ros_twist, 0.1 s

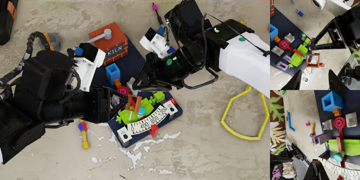R 310 -11 152, -5 70 -71, 16 -70 -70, 12. L 263 42 184, 39 -71 -59, -42 -70 57, 48. Camera 11 17 709, 46 -3 -89, -3 -100 2

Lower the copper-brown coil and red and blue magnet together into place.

right_twist: {linear: {x: 0.000, y: 0.000, z: 0.000}, angular: {x: 0.00, y: 0.02, z: 0.01}}
right_gripper: {position: 0.000}
left_twist: {linear: {x: -0.031, y: -0.001, z: 0.013}, angular: {x: 0.21, y: 0.29, z: 0.28}}
left_gripper: {position: 0.049}
